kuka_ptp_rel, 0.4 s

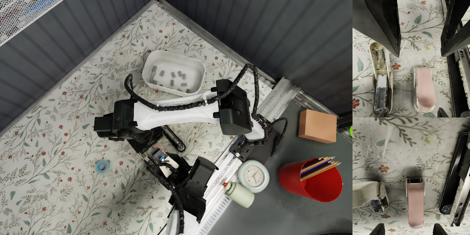R joints 43 123 106 -81 -7 50, 268 -28 91, -19 1 -98, -13 -99 2, 42. L joints -77 99 55 -24 -46 -61, 198 -11 76, 76 -9 -65, -12 -99 1, 47. Camera 139 -8 760, 18 -21 -96, -76 -65 0

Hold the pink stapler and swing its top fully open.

R: PTP_REL {A1 -0.28, A2 -0.17, A3 -2.49, A4 1.85, A5 -0.15, A6 0.08}
R: GRIP(40.0)
L: PTP_REL {A1 -0.34, A2 1.65, A3 1.94, A4 -0.63, A5 -0.13, A6 -0.49}
L: GRIP(48.5)
